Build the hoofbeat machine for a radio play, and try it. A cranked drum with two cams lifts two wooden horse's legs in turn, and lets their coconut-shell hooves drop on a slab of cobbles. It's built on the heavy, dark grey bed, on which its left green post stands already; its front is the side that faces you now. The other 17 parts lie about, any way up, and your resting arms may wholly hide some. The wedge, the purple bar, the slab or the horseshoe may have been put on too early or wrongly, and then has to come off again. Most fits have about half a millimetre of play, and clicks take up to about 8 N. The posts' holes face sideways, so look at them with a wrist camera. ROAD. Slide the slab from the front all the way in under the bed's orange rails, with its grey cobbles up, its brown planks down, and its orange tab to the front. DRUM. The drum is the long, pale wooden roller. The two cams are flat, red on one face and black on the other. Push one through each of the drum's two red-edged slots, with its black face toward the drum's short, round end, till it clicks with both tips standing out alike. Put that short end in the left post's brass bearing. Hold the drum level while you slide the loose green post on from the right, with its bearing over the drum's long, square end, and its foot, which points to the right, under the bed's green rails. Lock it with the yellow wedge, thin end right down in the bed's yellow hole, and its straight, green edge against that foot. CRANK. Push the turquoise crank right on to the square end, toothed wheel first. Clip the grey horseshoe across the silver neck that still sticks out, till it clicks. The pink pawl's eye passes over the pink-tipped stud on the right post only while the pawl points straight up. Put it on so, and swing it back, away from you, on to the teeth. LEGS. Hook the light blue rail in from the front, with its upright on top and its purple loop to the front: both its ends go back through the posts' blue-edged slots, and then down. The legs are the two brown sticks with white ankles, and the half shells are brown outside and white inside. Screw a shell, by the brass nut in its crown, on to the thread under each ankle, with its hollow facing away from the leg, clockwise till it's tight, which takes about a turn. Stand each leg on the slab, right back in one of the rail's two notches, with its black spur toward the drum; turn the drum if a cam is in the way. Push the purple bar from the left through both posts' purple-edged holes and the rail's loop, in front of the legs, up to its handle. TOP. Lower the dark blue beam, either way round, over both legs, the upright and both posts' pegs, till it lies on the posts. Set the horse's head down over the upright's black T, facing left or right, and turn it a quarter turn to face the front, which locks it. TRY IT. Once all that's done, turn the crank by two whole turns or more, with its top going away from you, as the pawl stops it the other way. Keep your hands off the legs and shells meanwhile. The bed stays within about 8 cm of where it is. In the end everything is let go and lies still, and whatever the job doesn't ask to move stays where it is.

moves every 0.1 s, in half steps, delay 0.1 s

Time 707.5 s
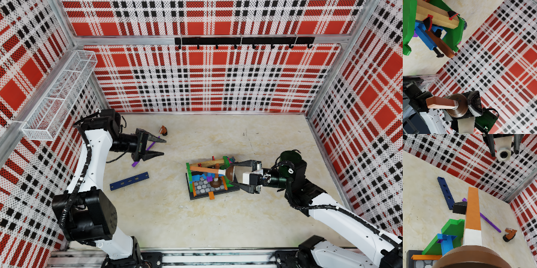C550 R518657346403513521509438578055 L464647364588544519521428566037

R461438595580494521490 L526472534520504489500
R445436593568498519490 L535486527514504492500
R448448576547502514490 L530490520511504493500
R456466563530502508490 L519490516509502493500
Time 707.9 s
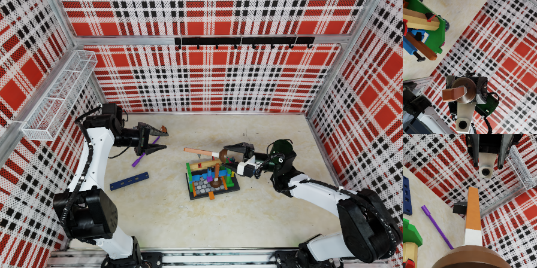C550 R512653361402500519511418557055 L468646367589541519521425562037

R471478538518504506490 L506486513509500493500
R485482526510506503490 L506484510510502494500
R492484518507506504490 L505484507510502494505
R493486517505506503490 L505486507510502494500
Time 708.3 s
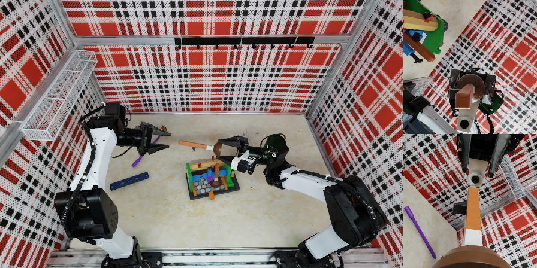C550 R509652363402498517511415552055 L468646368589540520520424562039

R493486517503506502490 L504486505507502495500
R493488517501506503490 L503490502506502497500
R494492515 L503492499
R497498512 L500494500
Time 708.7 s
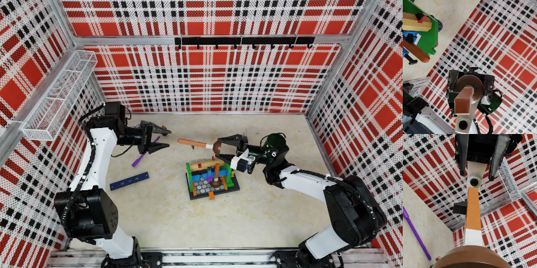C550 R508650364402497518512414550055 L468645368590538521519422560041

R499502506
hold
hold
hold
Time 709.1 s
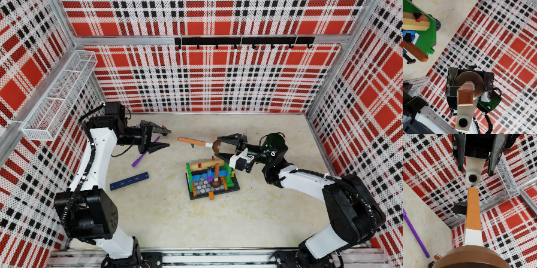C550 R508651365402497520513415550055 L468645368590538521519422560041

hold
L514504508500498500512
L528510516498496499512
L539518520497494501506
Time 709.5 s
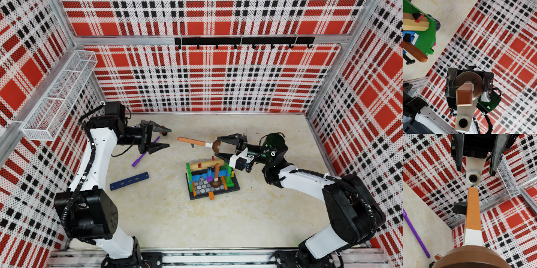C550 R508651365402497520513415551055 L469644369590537521519421559050

L542526523495492501500
L539528525495492501500
L531528525498492503500
L526528522497492505500
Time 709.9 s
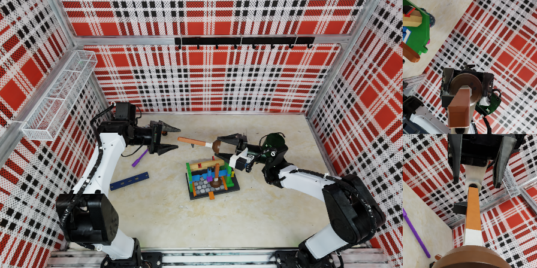C550 R508651365402497520513415551055 L477646369591536519518422560053

L525528517499494506500
L515522514499494506479
L505518512499494506479
L497514512500492504489
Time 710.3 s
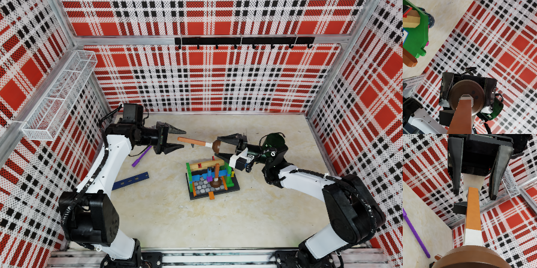C550 R508651365402496520513415551055 L481648370592536518518423561033

L496516511500492504500
L496516511500492504500
L497516510499494506500
L497512510500494504500
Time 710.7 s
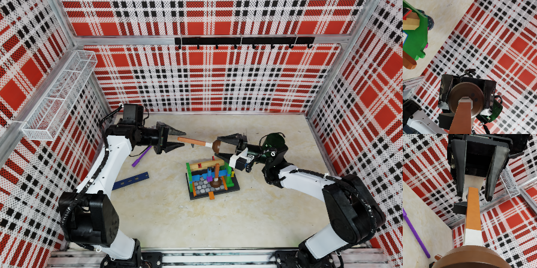C550 R508651365402496520513415551055 L481649371591536519518423561033

L499508506
L500506504
hold
hold
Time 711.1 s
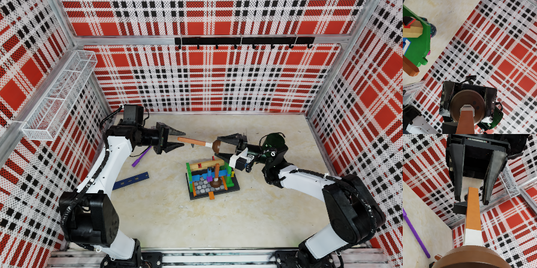C550 R508651365402496520513415551055 L480650372590538522517423562033

hold
hold
L501498498500502500467
L499498497500502500467
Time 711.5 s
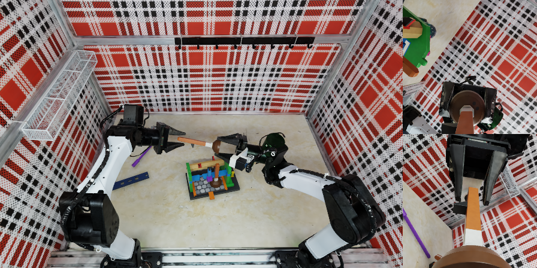C550 R508651366402496520513415551055 L481650372590538522518423562013

L501498498500502500487
L501498498500502500487
L501498498500502500487
hold
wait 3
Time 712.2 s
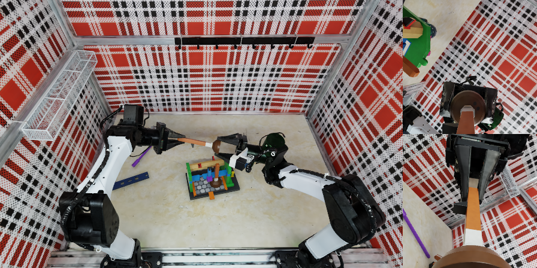C550 R508651365402496520513415551055 L481650372590538522518423562013

hold
hold
hold
hold
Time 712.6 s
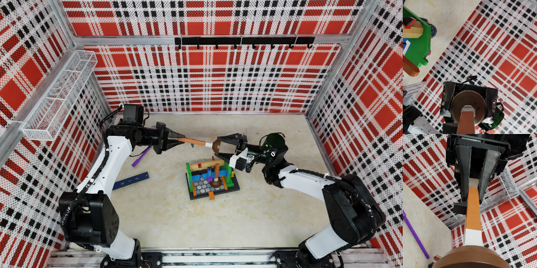C550 R508650365402496520513415550055 L480650372590538521518423561013

hold
R502502501500500500524
R502502501500500500524
R502502501500500500517
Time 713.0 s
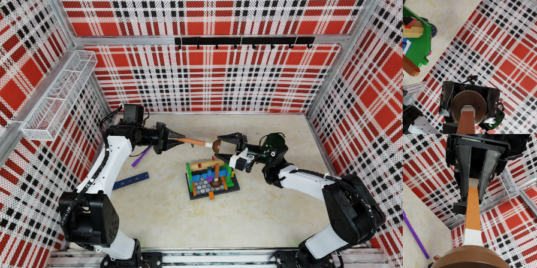C550 R508650365402496520513415550069 L481650371590539521519423561013

hold
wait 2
R528502496
R554504490
R566510483
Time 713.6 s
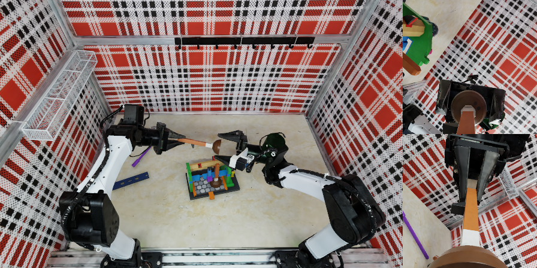C550 R509650366402496520514414550078 L481650371590539520519424562013

R565516476498498496500
R543534467491502492500 L501504487519510511490
R530552464485506489500 L501508470537520524490
R528592449477514480500 L507520456560536540490
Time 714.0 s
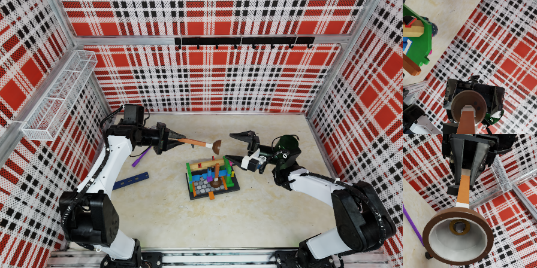C550 R518650364403496523515414549078 L481650371590539520521421558013

R530624441469524470500 L512530444575546553490
R531640435467526462500 L514536441586554559490
R532642433468526456500 L511536442590558560490
R523618444474518462500 L509536449590562560490
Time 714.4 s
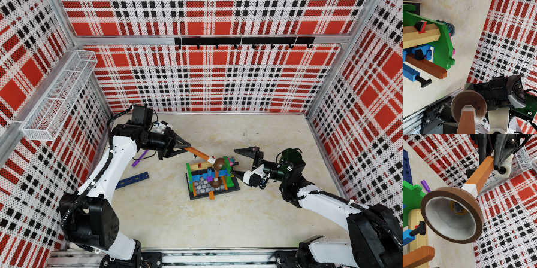C550 R523663355406509532511418556078 L486653364585550514547415522013

R518598453479514469500 L506542455588564559490
R513572470483508478500 L506546457585568557490
R509556480486504485500 L507548460583570556490
R507544488489502491500 L506550462582574555490
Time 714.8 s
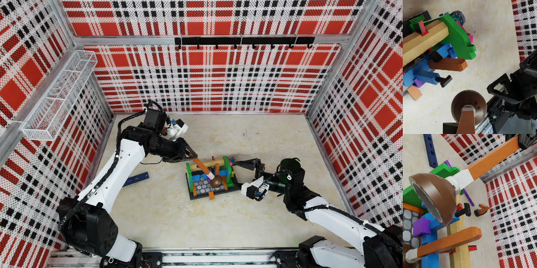C550 R525672349410522537505420560078 L493657356576564510564430469013

R505538487491500492500 L505554464579576555490
R505534487492500493500 L505558468575578553490
R504532486491498495500 L504562470573578554490
R503526488493498496500 L502564476564572549490
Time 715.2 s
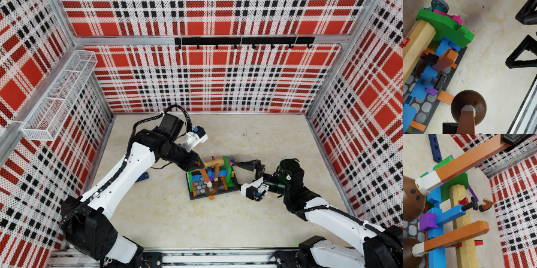C550 R526675349411525538504421562078 L500661349565575509553463424014

R501514491 L500564479556568547490
R499506495 L499562495544552540490
L497562505536542533490
L489560523523524525490
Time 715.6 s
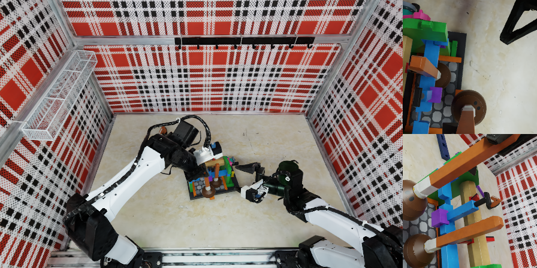C550 R527677348411528537502423564078 L504667344555583508527492404014

L482554536515512518490
L479546541509502512490
L475542539506498510490
L476532530506496510490
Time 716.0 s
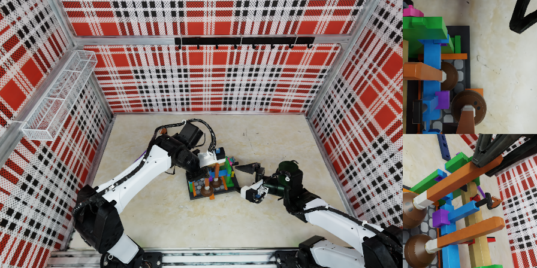C550 R526678348411528537502423564078 L505673347552585508519498402014

L480526518504498509490
L483520509505498507490
L483518509505498507490
L482518508504498509490
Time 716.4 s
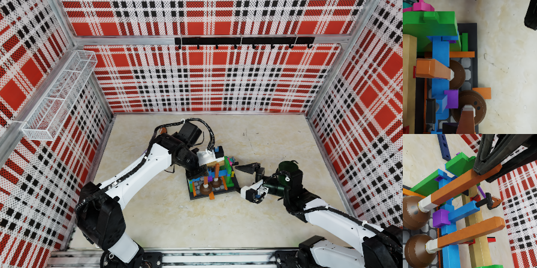C550 R526678348411528537502423564078 L504674349552585508519498402014

L481518505504498509490
L483518506502498508490
L486514504501498505490
L492506502
